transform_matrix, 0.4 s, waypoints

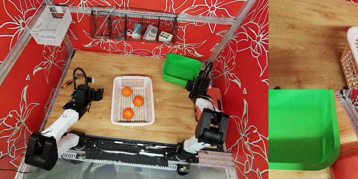R 440 -387 127, 79 -15 -59, -21 -98 -3, 72. L 317 246 133, 82 -17 -55, -4 -97 24, 63. Camera -154 -16 971, 51 3 -86, 10 -100 2
right matrix: 0.574 -0.211 0.791 0.440 -0.148 -0.977 -0.153 -0.387 0.805 -0.029 -0.592 0.127; gripper: 0.072
left matrix: 0.570 -0.039 0.821 0.317 0.171 -0.971 -0.166 0.246 0.803 0.235 -0.547 0.133; gripper: 0.063

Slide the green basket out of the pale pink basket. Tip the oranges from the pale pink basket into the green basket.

right matrix: 0.706 -0.237 0.668 0.486 -0.261 -0.963 -0.066 -0.425 0.659 -0.128 -0.742 0.128; gripper: 0.060
left matrix: 0.827 -0.012 0.562 0.295 0.215 -0.917 -0.335 0.210 0.519 0.398 -0.756 0.128; gripper: 0.055
